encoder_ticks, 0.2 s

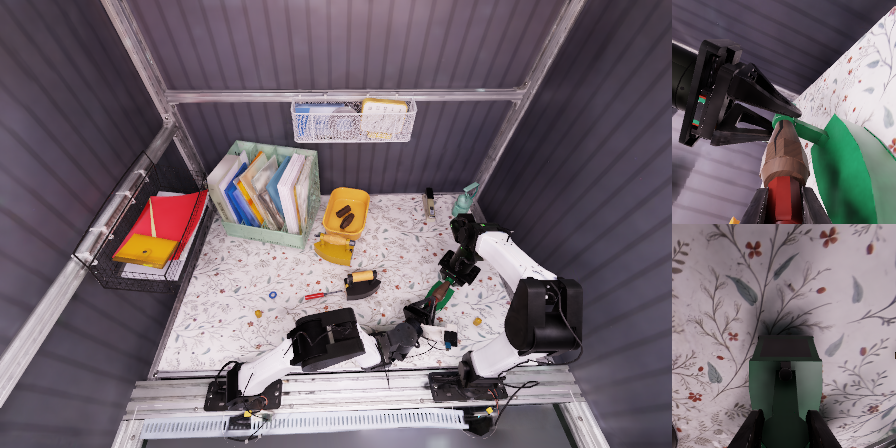R joints -2 90 67 -66 0 44, 275 -313 102, 0 0 -100, -71 -70 0, 24. L joints -78 137 68 70 -33 67, 204 -237 99, 71 -71 0, -30 -30 -91, 19. Camera -118 57 883, 63 -2 -78, -4 -100 0
2030,3077,2813,1297,2051,2544,24,1159,3607,2820,2842,1671,2805,19

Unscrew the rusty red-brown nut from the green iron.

2030,3077,2813,1297,2052,2545,15,1162,3598,2809,2839,1687,2393,6
